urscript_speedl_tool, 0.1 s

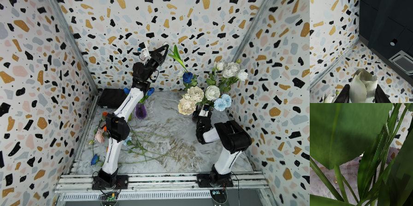R 354 722 567, 29 -4 96, 96 -2 -29, 71. L 63 315 638, 64 -60 47, -7 -66 -75, 29. Camera 881, 1 76 64, 100 -1 0

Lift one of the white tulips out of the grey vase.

speedl(in_tool([0.000, 0.000, 0.000, 0.00, 0.00, 0.00]), a=5) # right
rq_move(74) # right
speedl(in_tool([0.004, 0.005, 0.002, 0.00, 0.00, 0.00]), a=5) # left
rq_move(186) # left
